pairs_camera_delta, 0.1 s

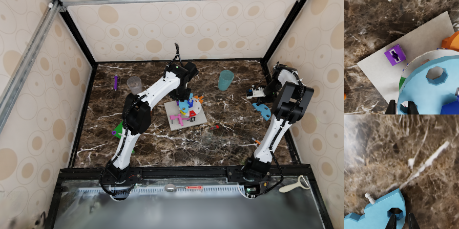R 501 -73 1043, -12 47 87, 3 -88 48, 16. L 41 -79 957, 5 35 94, 96 25 -14, 15. Camera 923, -2 -47 -88

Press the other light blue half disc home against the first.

R: position x=+2 y=-3 z=+0 rotation rx=+0.7 ry=+0.3 rz=-0.1 grip=+1 | L: position x=+0 y=+0 z=+0 rotation rx=+0.1 ry=+0.0 rz=+0.0 grip=-1
